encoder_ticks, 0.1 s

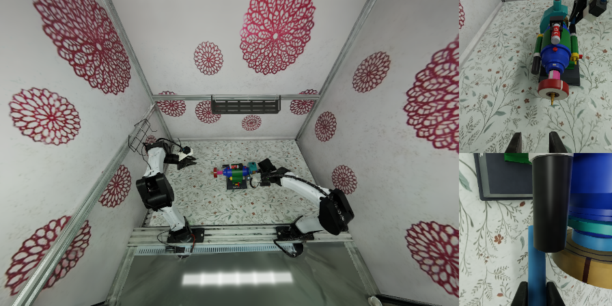R joints 31 83 56 -36 4 -63, 301 -136 105, 45 17 -88, 89 3 46, 14. L joints 19 104 94 -85 59 104, 347 269 237, 23 -83 -51, -97 -18 -14, 23. Camera -137 65 878, 65 -1 -76, -2 -100 0
2403,2996,2681,1638,2097,1327,14,2259,3228,3121,1078,2722,3236,23

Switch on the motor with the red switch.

2402,2996,2676,1637,2098,1328,0,2264,3226,3114,973,2726,3256,22
